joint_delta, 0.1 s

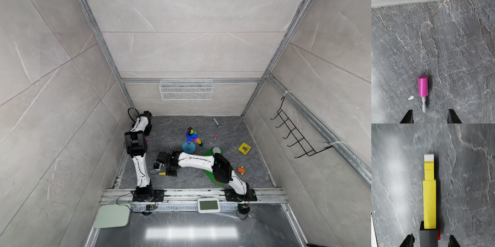R joints 73 130 111 -58 -3 -16, 141 171 74, 1 22 -98, 100 -2 1, 37. L joints 7 127 109 -64 -17 -74, 459 405 83, 9 29 -95, 99 -15 5, 34. Camera -122 65 910, 65 -1 -76, -1 -100 0

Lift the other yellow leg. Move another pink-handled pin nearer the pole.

R500500500500500500499 L511516513471522487501
